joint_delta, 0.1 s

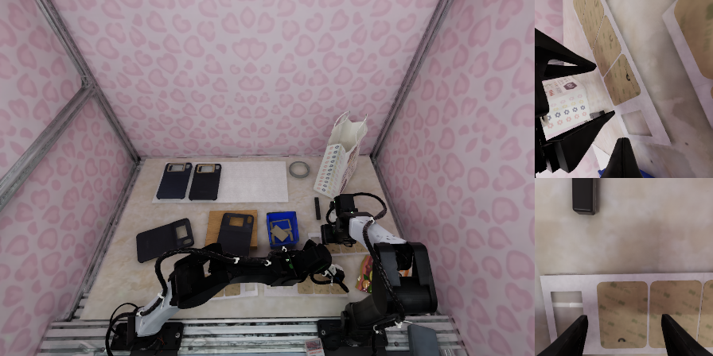R joints 0 87 46 -32 -1 -1, 299 -299 35, 27 2 -96, 3 -100 -1, 67. L joints -73 132 90 -1 -27 67, 249 -232 48, 63 -49 -61, -49 37 -79, 0. Camera -118 -55 890, 64 0 -77, -1 -100 0

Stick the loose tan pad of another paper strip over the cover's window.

R502522471534500502501 L500545494548498503500
